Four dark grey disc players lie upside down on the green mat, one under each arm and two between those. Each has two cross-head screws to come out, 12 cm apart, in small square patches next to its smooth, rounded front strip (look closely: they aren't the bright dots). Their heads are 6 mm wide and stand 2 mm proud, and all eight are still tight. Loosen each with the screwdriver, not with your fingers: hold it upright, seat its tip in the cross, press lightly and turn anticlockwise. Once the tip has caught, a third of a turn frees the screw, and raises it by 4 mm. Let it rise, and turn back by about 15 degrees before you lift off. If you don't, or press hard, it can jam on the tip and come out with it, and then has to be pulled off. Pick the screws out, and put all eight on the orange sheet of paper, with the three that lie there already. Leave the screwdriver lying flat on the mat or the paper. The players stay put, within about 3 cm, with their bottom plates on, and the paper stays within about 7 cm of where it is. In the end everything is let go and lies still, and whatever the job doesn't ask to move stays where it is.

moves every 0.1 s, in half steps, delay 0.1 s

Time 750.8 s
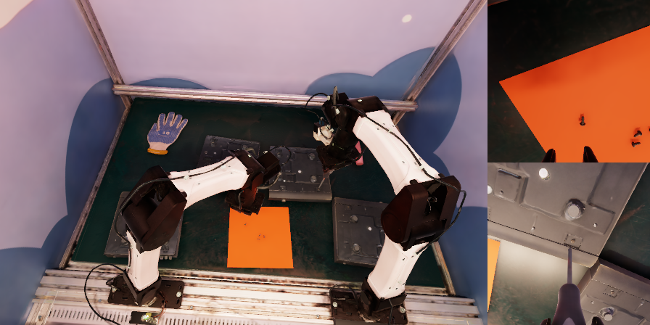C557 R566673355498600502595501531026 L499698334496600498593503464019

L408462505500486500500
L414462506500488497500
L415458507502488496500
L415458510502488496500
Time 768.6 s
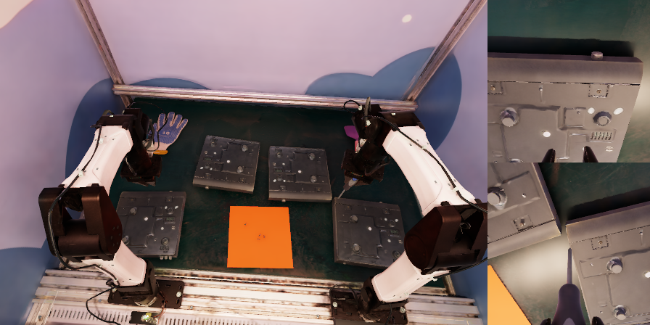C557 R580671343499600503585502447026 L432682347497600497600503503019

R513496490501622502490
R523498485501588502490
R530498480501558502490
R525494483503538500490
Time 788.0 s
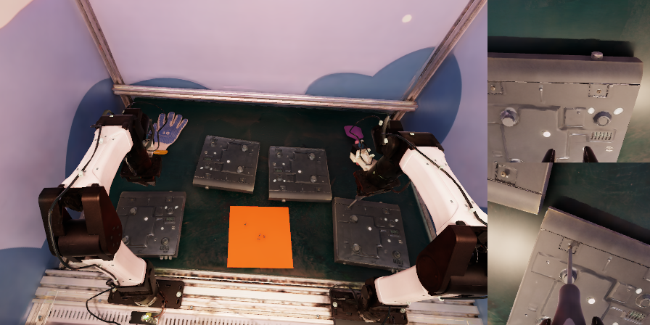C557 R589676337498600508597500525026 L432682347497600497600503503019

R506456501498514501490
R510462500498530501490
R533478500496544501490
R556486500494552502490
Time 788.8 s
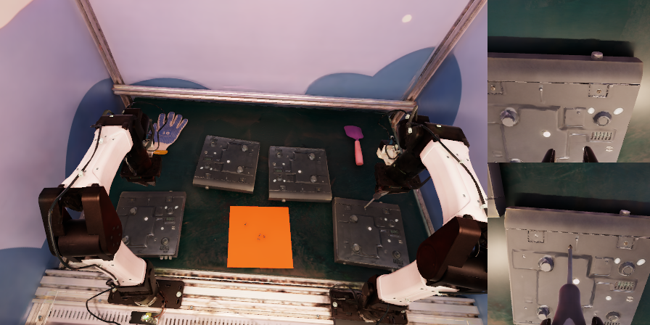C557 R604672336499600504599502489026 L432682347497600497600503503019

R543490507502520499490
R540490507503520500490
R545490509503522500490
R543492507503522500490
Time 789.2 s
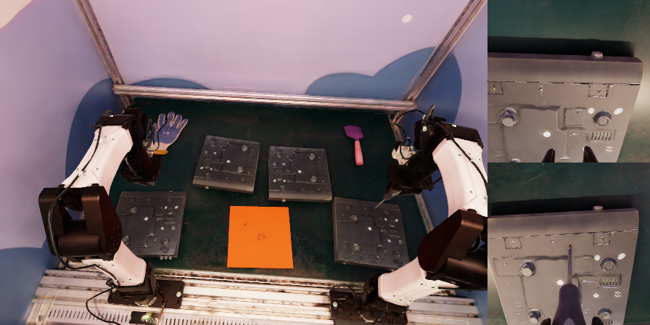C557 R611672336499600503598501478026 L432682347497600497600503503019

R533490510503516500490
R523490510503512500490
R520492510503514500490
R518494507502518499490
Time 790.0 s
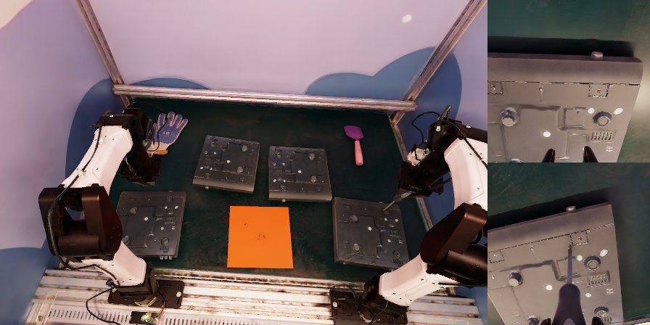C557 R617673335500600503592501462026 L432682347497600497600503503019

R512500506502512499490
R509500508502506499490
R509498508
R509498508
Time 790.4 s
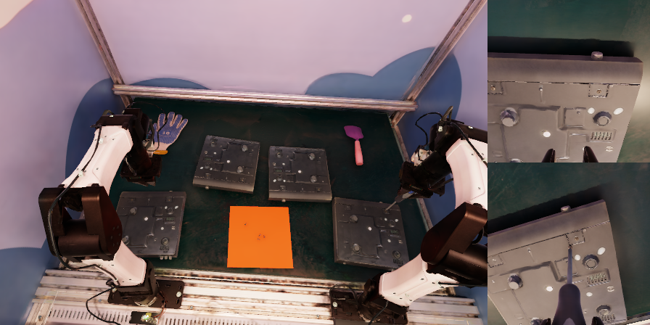C557 R617673335499600502591501458026 L432682347497600497600503503019

R509498508
R509496508
R506494508
R505494509
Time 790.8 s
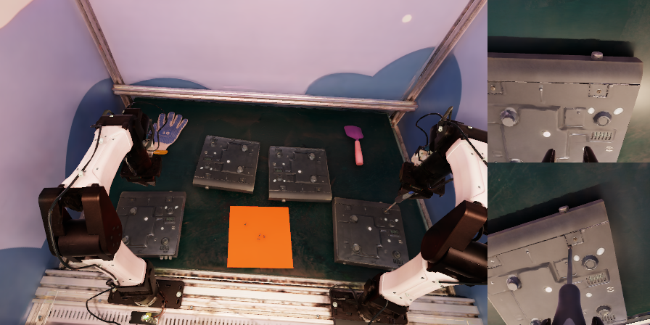C557 R618674335499600502590501457026 L432682347497600497600503503019

R502494506
R502496503
hold
hold
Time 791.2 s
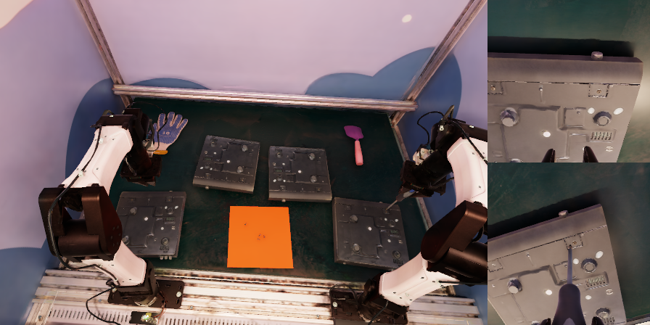C557 R618673336500600503590501457026 L432682347497600497600503503019

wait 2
R502506499
R505510496
R508516497
R506520495
R501520492
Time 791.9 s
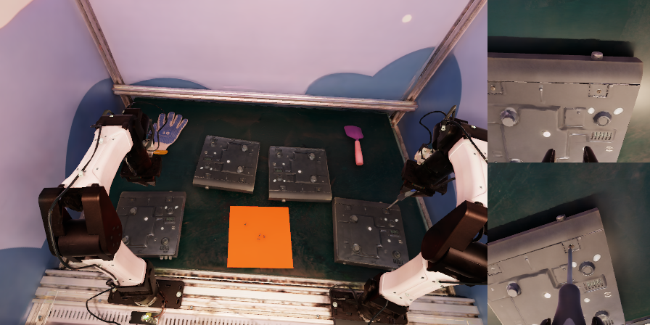C557 R620673336501600505590501456026 L432682347497600497600503503019

R498518491
R495514491
R495512491
R495512491
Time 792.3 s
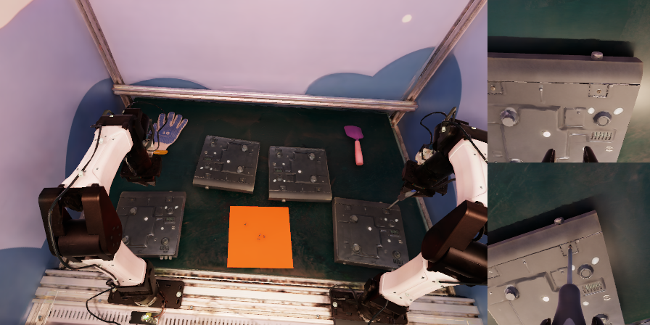C557 R620674336501600505590501456026 L432682347497600497600503503019

R495512491
R495510491
R496506495
R498504497
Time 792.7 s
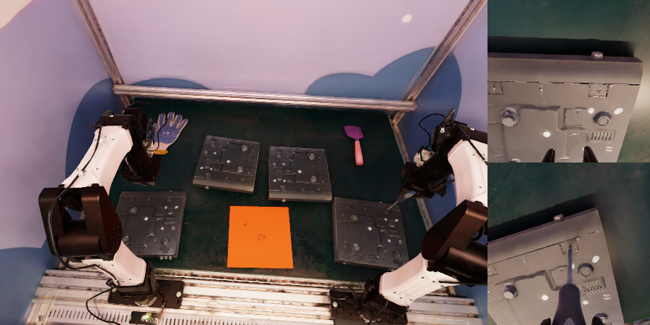C557 R620675336500600504590501457026 L432682347497600497600503503019

R498504497
R498504497
R498508497
R498512497497500502490
R499516498
R499520498492500503490
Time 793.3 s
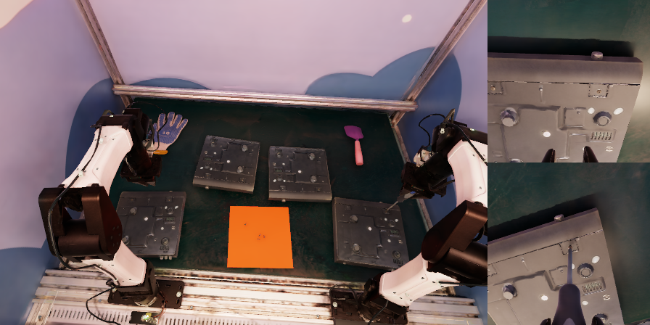C557 R620675336501600504590501457026 L432682347497600497600503503019

R499524498491500505490
R499528498491500505490
R499532498489500506490
R500500500500500500490
hold
R500500500
R500498500
R500496500
R500494500
R500492500
R500490500
R500488500
R500486500
R500486500
R500488500
R500492500498500501490
R500494500
R498496501497500502490
R500500503
R500502503494500502490
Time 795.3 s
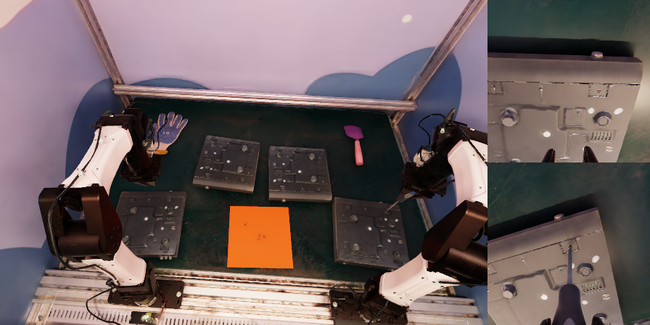C557 R620675336500600503591501458026 L432682347497600497600503503019

R501504502494500502490
R500506500494500502490
R500508500494500502490
R500512500494500502490
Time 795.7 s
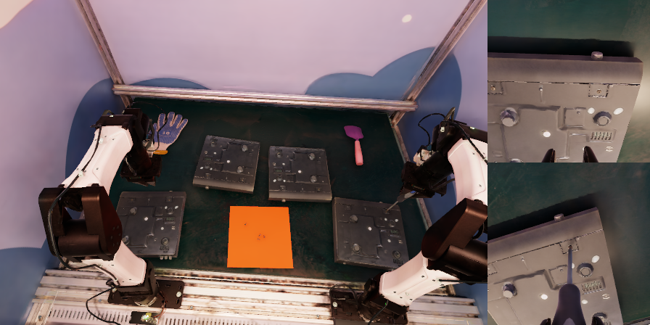C557 R620675336500600502591501458026 L432682347497600497600503503019

R500514500492500503490
R500500500500500500490
hold
R500498500
R500496500
R500494500
R500492500
R500490500
R500490500
R497464500
R497436500
R487432500508488507490
R476446495511476514490
R442468484513468520490
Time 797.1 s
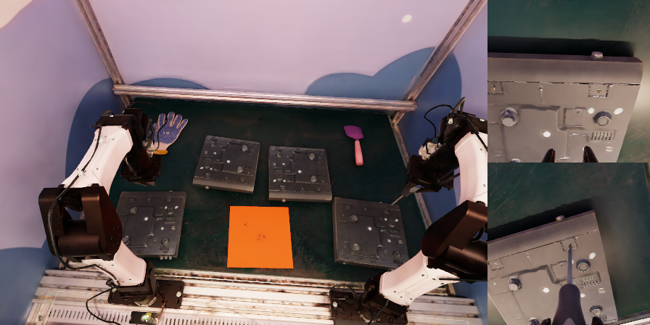C557 R620668337499600504592502462026 L432682347497600497600503503019

R418468482517464522490
R412466484520468520490
R402468487522468519490
R397478488522470519490
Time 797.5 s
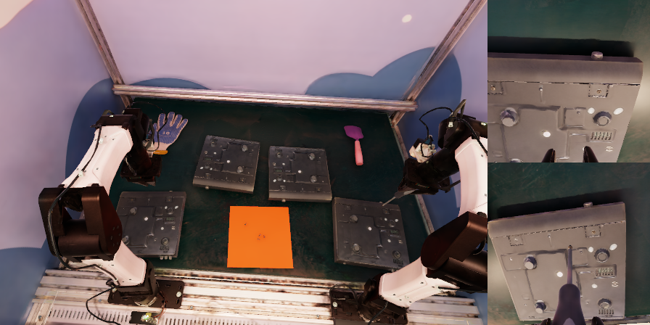C557 R611665334491599510597511476026 L432682347497600497600503503019

R393484489522470519490
R394482493526472518490 L528492496496492495500
R396480499528472516490 L554486494492486493500
R399480500528474516490 L574480494489480489500
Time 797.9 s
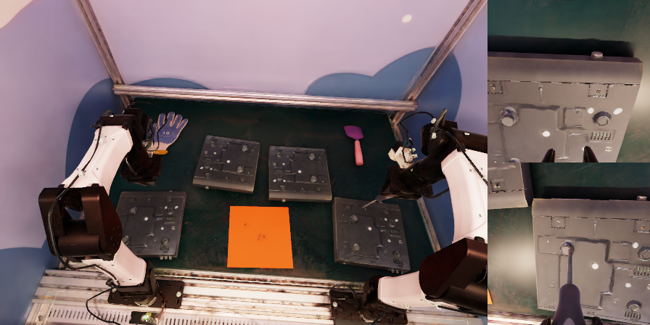C557 R596665330483597514598518493026 L433681347498600496600502505019

R397482501529476518490 L586476494487476487500
R396482499529478518490 L585482490483470485500
R397480501529478518490 L585486485479470486500
R397478501530478520490 L586486484479468486500
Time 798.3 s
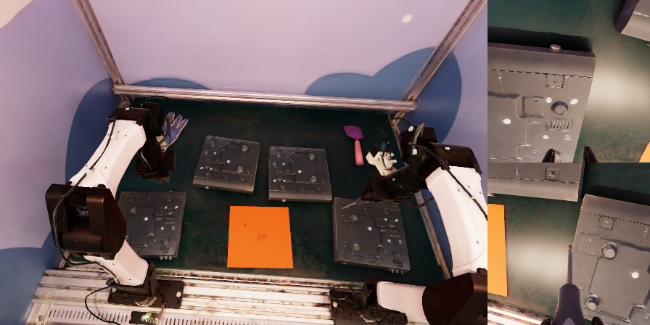C557 R583664327476595519597522508026 L445677347503600495599498513019

R398478502530480520490 L586484484477468487500
R398480502530480520490 L585484483477468487500
R397478504530480520490 L585482483475470487500
R395476505531482521490 L587482481475470487500
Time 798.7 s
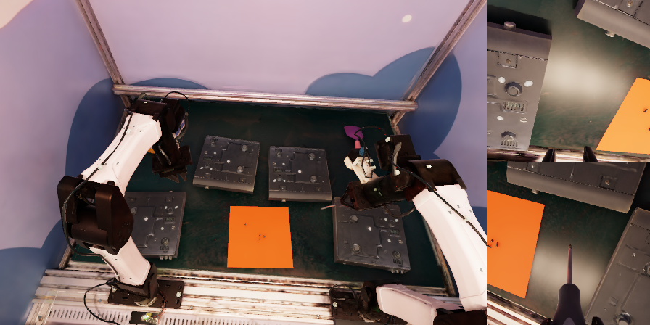C557 R568664325469592525594525525026 L457674347510599489597493525019

R396474506531482521490 L587484481474470490500
R398472508533484520490 L585484480474470490500
R399470510536484518490 L585484480473470491500
R400470511536486518490 L584484481471470489500
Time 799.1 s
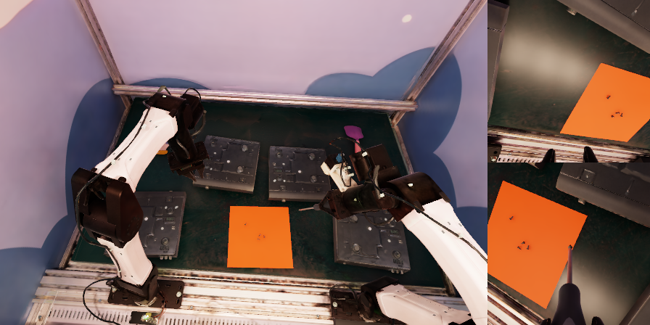C557 R551665321459587529587527542026 L472670346518597483592490538019

R401468513538488516490 L585484480471470489505
R401466516539488518490 L587484479471470489505
R401464516539488518490 L587484479473472488500
R398464515541488521490 L579494477470470490500
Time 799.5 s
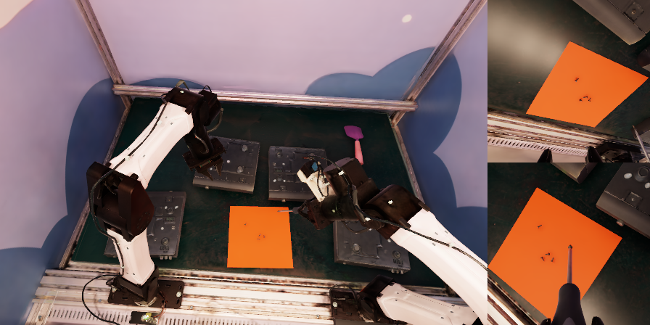C557 R537665319453582533580522556026 L485667345526594479586488549024

R395464515544488521490 L569502478467470493500
R405466518539490521490 L554510481468472494500
R427466523544488521490 L544518481465472494500
R448468527547486522490 L538524481461470492500
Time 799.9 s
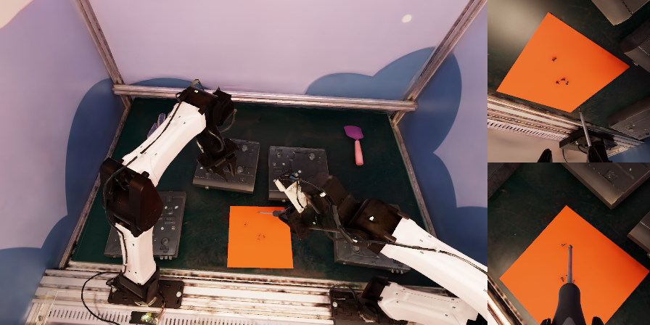C557 R525666317447575540573516567026 L493667343532591472579491561024

R463478524551480521490 L539550478458468492500
R467470520555478523490 L535572476458470492500
R467456520550480525490 L530570480465474494500
R465444520540486525490 L532556486478482494500
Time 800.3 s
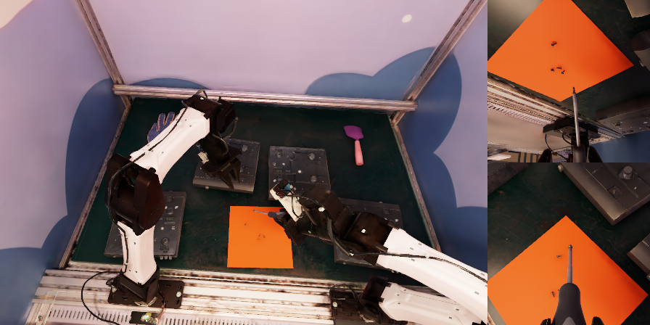C557 R525673318443569545566505575026 L495675339538585463570501572024

R465436520530492522490 L534544489488490494500
R468438517523496523490 L534540482491494495500
R474446512517498519490 L533536480492496496500
R476450511516498518490 L528530481492496496500
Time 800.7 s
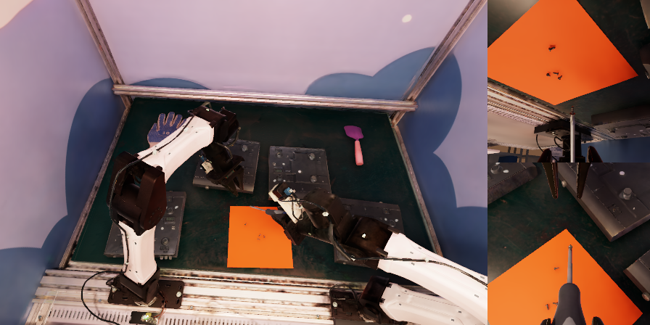C557 R523671319440564548564502577026 L499682338539584462567502574024

R477452510515498519490 L522516486494498495500
R480454507513498517490 L517512487494498495500
R486462508511500514490 L516512485495498496500
R489476506506500508490 L517516479493498498500
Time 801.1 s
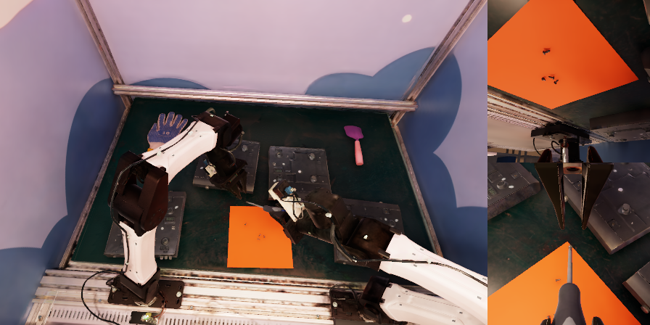C557 R521666320436558551563501578026 L500684338540584463567501574024

R494490505 L517516477493498498500
R497496502 L517514479493498498500
L513506485493498498500
L512500486495498496500
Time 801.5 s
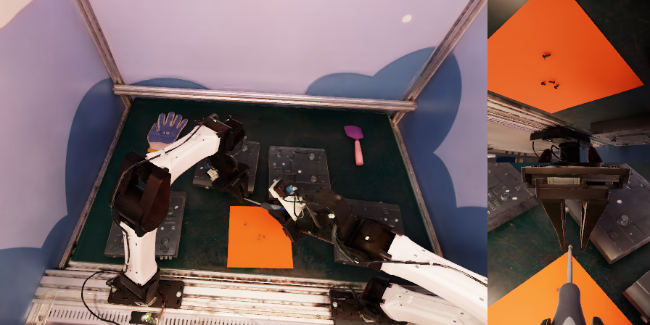C557 R521665320435556552563501578026 L502687337540584462567502575024

L509498485493500498500
L508498484492500496500
L507498482492500496500
L506498485492500496500
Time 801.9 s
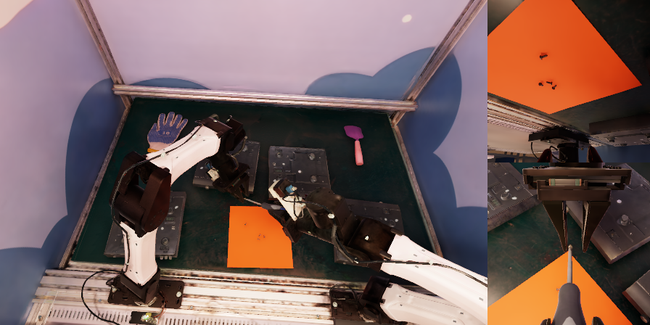C557 R521665320436556552563501578026 L502687337541583463566501575024

R498496501 L506498485493500498500
R500496500 L504498489
L501498492
L498500494
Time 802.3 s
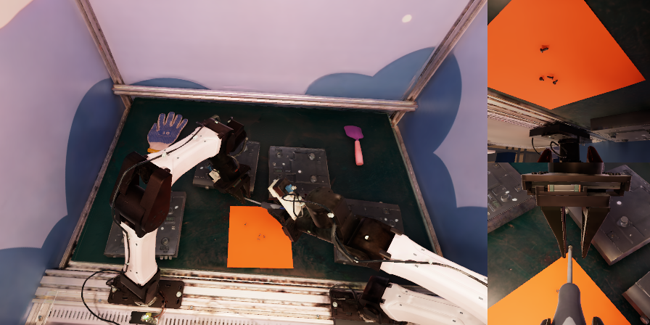C557 R520664321435556552563501578026 L503687336542582461567502575024

L498500497
hold
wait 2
L496494498500500500495
L495490496500500500495
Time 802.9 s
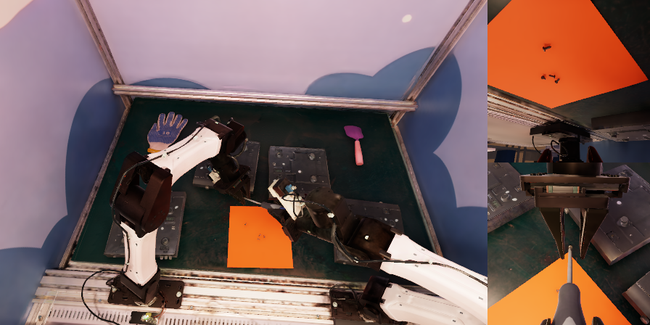C557 R520664320435556552563501578026 L503687335542582460566503575023

L498490497500500500495
L497492500502500499495
L498492501503500500495
L498492501503500500495
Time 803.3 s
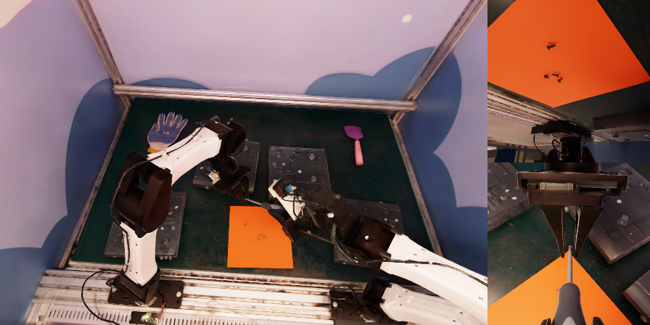C557 R521665320436557552563501578026 L503687334541581459566504575016

L498494501503500500495
L500494503502500499495
L500496503502500499495
L500498503502500499495
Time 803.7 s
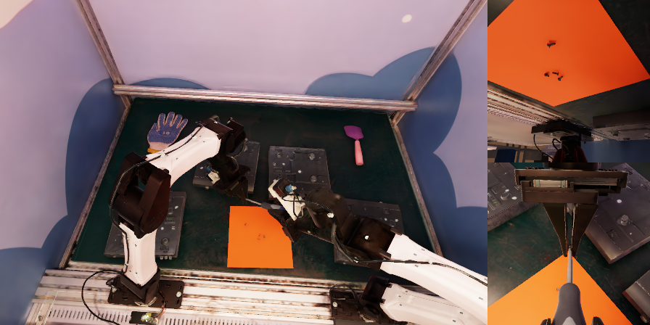C557 R520665320436557551563501578026 L503686334541582460566503575005

L500498503502500499495
hold
hold
L500498503502500499508
hold
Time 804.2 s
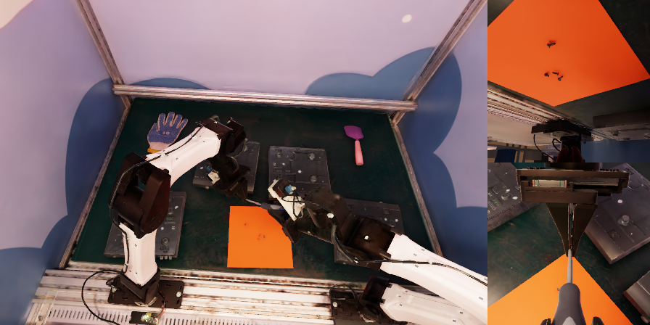C557 R520665320436557551563501578026 L503686334541582460566503575004

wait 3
R503498498495502504490
R506494495493506508490
R510490490489508509490
R515488486489508509490
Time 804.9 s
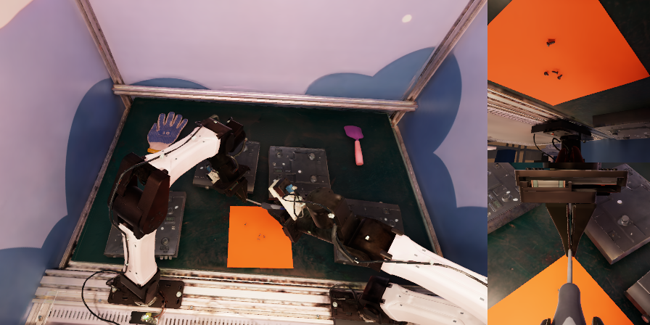C557 R521664320435556552564503577026 L503685334542581460566502575004

R523482480490508507490 L500506503
R529478475492506506490 L497510502
R534472472494504505490 L492512509503500508500
R537466469 L486514511505498509500
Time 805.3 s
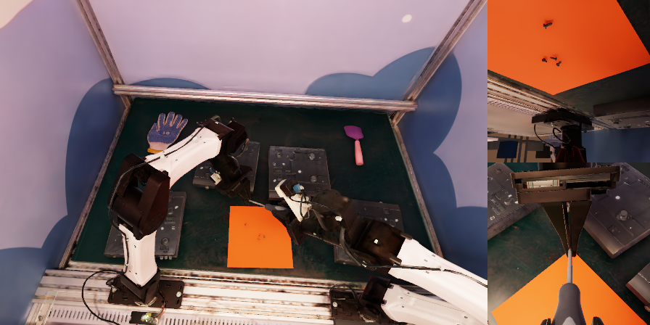C557 R523662318435556552566508575026 L506683332546578457567501574005

R529472475 L479520519505498514500
R521478481 L471526525508496517500
R514486489 L463534531509496521500
R513488490 L462538532510494523500
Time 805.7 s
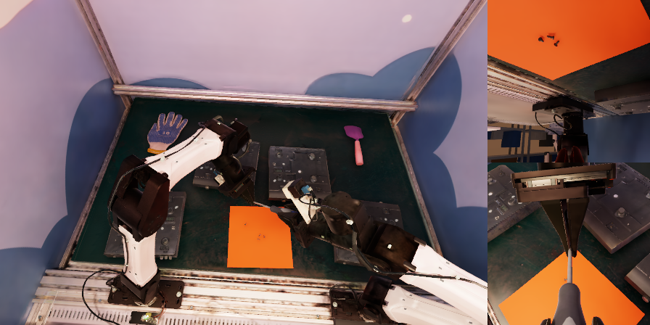C557 R526660316435555552567509574026 L509681330549575455568499573005

R511490489 L460538533510494523500
R510490490 L460538533510494523500
R510490490 L460538533511496524500
R511490491 L460538533511496524500
R511490491 L455542537511496524509
R511490491 L450548541511496524500
R511490491 L450546541510494523500
R505494496 L470538523503498513500
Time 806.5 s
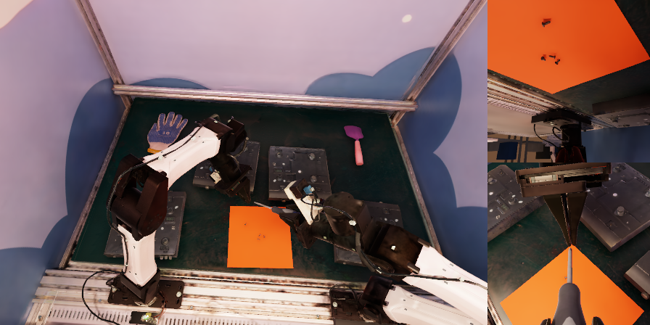C557 R527658315435555552567510574026 L503683335545581461566500575005

L483534511499502508500
R500504500 L489534506496502505500
L489534506495502504500
L486536508494502505500
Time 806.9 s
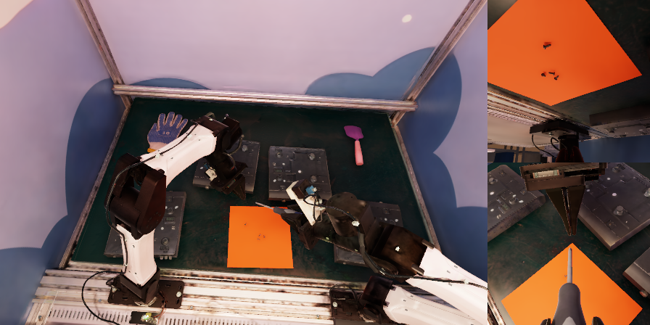C557 R528658314435556552567510574026 L501684336543582462566500575005

L489534506494502505500
L492532503494502505500
L497528500492502503500
L497526500492502503500
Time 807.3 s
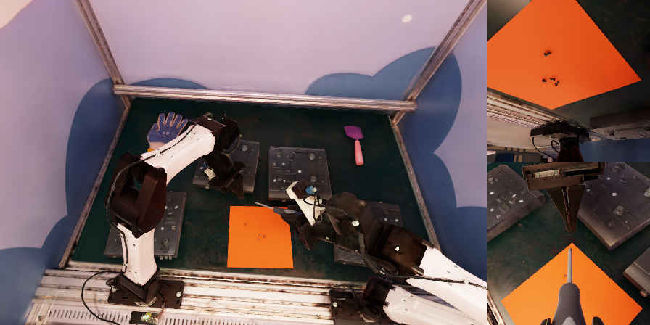C557 R528658314435556552567510574026 L500685337543582463566500575005

L497526500492500503500
L497526500492500503500
L499522498494500502500
L499514498
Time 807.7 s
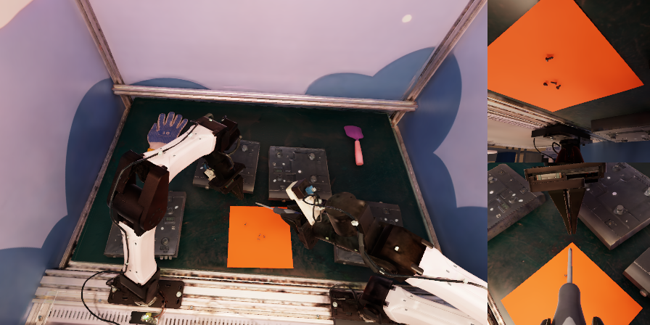C557 R528658314435556552567510574026 L499688337542582460567502575005

L500506497
hold
hold
hold
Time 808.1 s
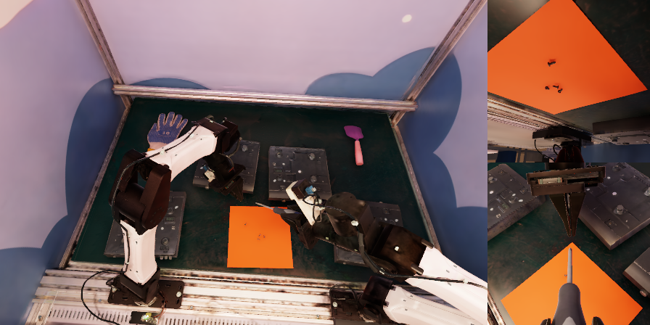C557 R528658314435556552567510574026 L499689337541582460567503574005

hold
R526502508 L506506485508504507500
R555506516 L512516473517508512500
R575510518 L514518466522512516500
R582524508490498493490 L520510464531514517500
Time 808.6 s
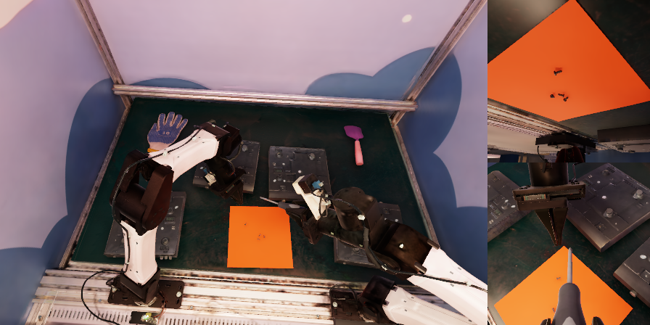C557 R533656318436553555570510571026 L499693334537583459569505573005

R579542497473496485490 L522500473537514515500
R572550492462496484490 L519502478538510516500
R573538490462496486490 L515510483536510518500
R571530488461498489490 L513518490536510518500
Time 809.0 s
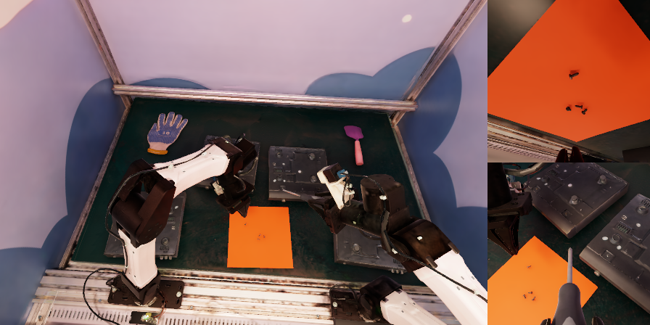C557 R549658325444562555577513563026 L503697326524591467576503565005

R569530482461498489490 L511518494535510519500
R568528480460498490490 L508506504535532506500
R569530482460500490490 L507492512532554493500
R568530480461500492490 L502484516529566485500
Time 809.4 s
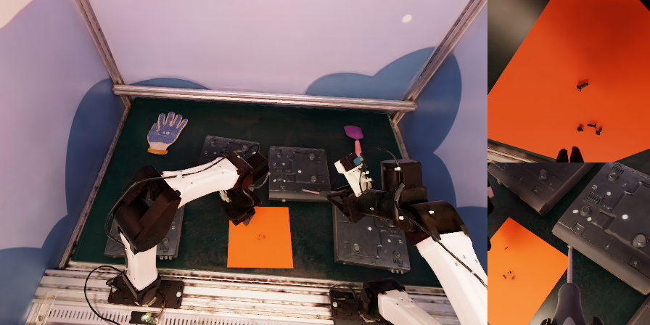C557 R563660329452572550583517554026 L504701323514596475584501554005

R567532479460502493490 L503480513528578484500
R567530479460504493490 L503480510527586482500
R563526480461504495490 L503478510527588482500
R564526478461506492490 L505478509528590481500
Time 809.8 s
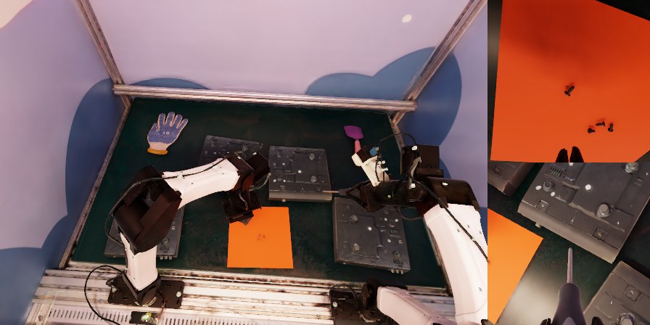C557 R575662332459580543587520545026 L504702324513597477597493524005

R568526480461510492490 L505478509527594479500
R570528479460512490490 L505478509525590480500
R544524471452546509490 L505500506529574495500
R516520462445580527490 L504524505536558510500
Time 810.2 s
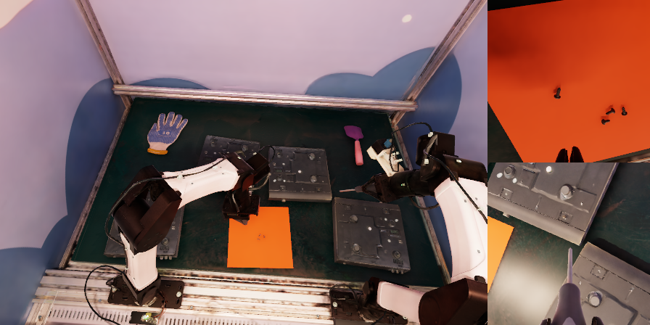C557 R589664336468587536592521532026 L504702324512597480596484479005

R526520465447578520490 L505536504537542519500
R552520475452564509490 L505540509534532522500
R569524485454546500490 L503538520531524521500
R575528483457536493490 L501534524525516516500
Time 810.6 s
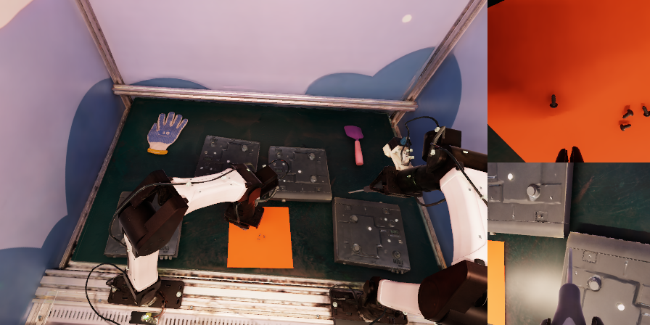C557 R597665337474591532596529495026 L505708322500600490591496459005

R574528478457528490490 L500528520519510508500
R570524476460526490490 L502520516515506503500
R570526474457528487490 L505512514511504501500
R570530469455532484490 L507504512510504500500
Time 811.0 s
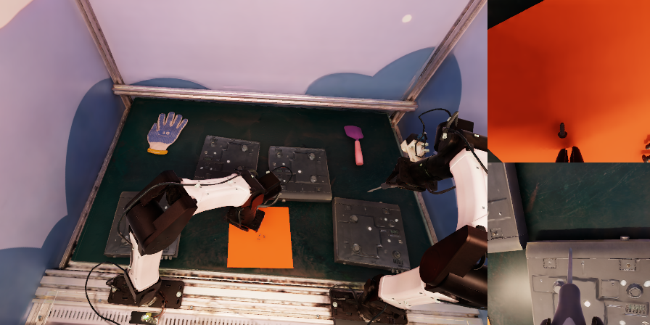C557 R610667342486596525595520478026 L504712323496600495590501456005

R554532459453536481490 L509502511510504500515
R541534446453538478490 L507500510508504501515
R519526443459528486490 L506468508508502501509
R504518446467518493490 L505438506508502501500
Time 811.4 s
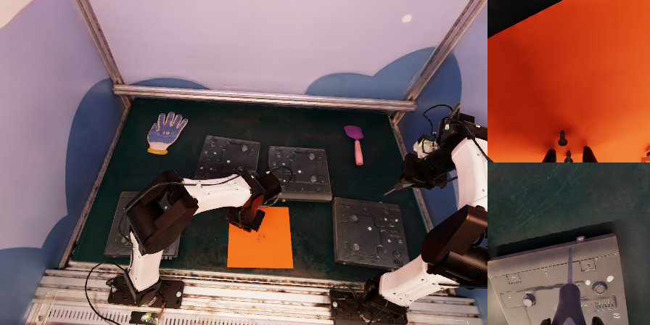C557 R619670341500599515592506460026 L504712324496600496590502456019

R495514454474508500490 L505418506506502501500
R488512459477504503490 L501406512506496498500
R487512460478502504490 L492404509508488497500
R487510460478502504490 L473418511506482498500
